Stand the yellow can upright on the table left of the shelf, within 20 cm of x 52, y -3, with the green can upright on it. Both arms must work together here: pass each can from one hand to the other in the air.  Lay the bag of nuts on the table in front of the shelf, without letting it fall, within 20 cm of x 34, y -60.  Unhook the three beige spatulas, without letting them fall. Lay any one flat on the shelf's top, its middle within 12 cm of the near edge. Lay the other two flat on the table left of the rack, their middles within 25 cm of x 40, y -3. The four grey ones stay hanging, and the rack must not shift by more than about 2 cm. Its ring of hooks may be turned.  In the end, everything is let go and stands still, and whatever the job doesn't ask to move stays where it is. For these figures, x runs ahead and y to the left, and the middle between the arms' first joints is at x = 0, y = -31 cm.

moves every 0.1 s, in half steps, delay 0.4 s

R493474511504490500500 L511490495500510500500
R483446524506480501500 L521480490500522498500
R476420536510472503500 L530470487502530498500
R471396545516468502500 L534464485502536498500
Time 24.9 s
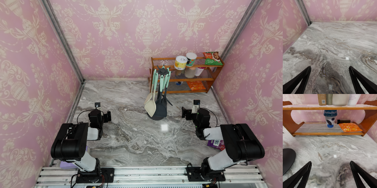C551 R582700382495537593600500505093 L427708378485548587599505514093

R468400541514466501500 L536470482500538498500
R464416534510464501500 L538478480498540498500
R462418532508468501500 L542478478498542498500
R462414532508474501500 L544478478498542498500
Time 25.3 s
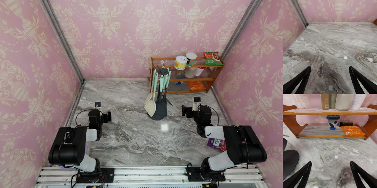C551 R581694385489535593599501512093 L430705377493547588600504506093

R463410530508478501500 L544474478498542498500
R465406531508488501500 L542468480500542498500
R463406530508496499500 L542462484502542498500
R461408530508500499500 L541456488504542498500
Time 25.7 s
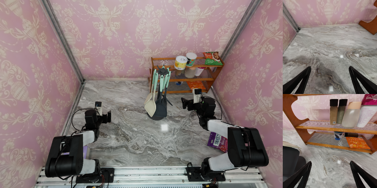C551 R577681392476530592597502525093 L434700375509546588599502489093

R466408533508512501500 L543454488504542498500
R474408536506522501500 L544454484504544498500
R478412536506528503500 L542454482504542496500
R480416538504534502500 L544452480504544496500
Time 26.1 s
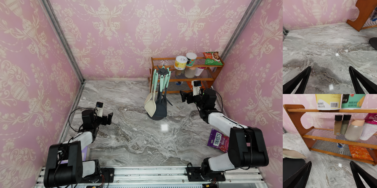C551 R572669398470526592595501531093 L439698371525547585596500471093

R486426541500540502500 L549448477504546496500
R490444537498540502500 L544450478504542496500
R492444537498542502495 L547448475504542496500
R492442535498544502495 L549448469505544494500
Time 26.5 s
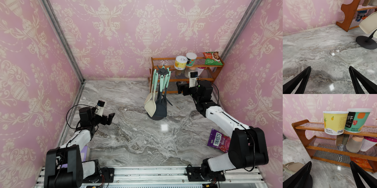C551 R565654403476521595597499525093 L445693369541546579589499454093

R493442533500542502500 L547450471505540494500
R502462520500530502500 L556442464505546494500
R513486507498520500500 L565434458505550492500
R516502504496514500500 L552444465505542494500
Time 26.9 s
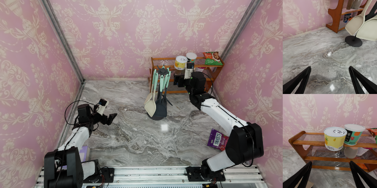C551 R560643409492520598600499509090 L450687367556545570579498438093

R510500503498508502500 L559444458505542492500
R506494505 L565446452503544492500
R502488504 L561448456503540492500
R500488504 L563438454505540490495
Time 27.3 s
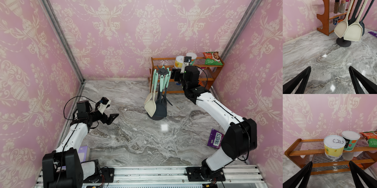C551 R559638412504520598600499496089 L456680364569542559566498425093

R500492504 L563440450503540490495
R500496502 L566438448501540490500
L568432449503540490500
L568434447501540490500
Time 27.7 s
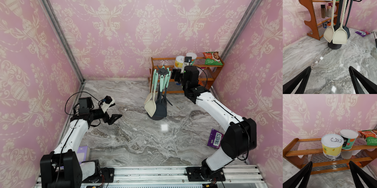C551 R560638412507521598600499494089 L464673359579540547552498414092

L566438447499538490500
L549454459497530492500
L538462464497526492500
L534466467497522492500
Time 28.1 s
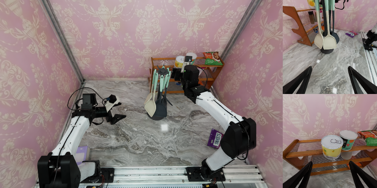C551 R560637412507520598600500493089 L474665354587538533536499407089

L536464467499522492500
L531462469499520492500
L527464475499518492500
L522468478499516492500
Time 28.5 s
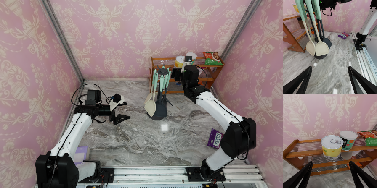C551 R560637412507520598600500493089 L481659349591536521523498403089

L520472480499514494500
L520472480499514494500
L520472480501514494500
L520474480501514494500
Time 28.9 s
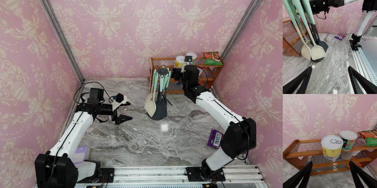C551 R560637412507520598600500493089 L485656346593535514516498401089

L514478483499510494500
L509480487499508494500
L507480489499508494500
L507480489499508494500
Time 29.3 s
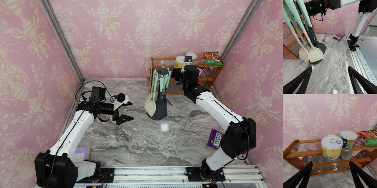C551 R560637412507520598600500493089 L487654345593535510512498401089

L507480489499508494500
L507482489501506494500
L507486491501506494500
L505490492
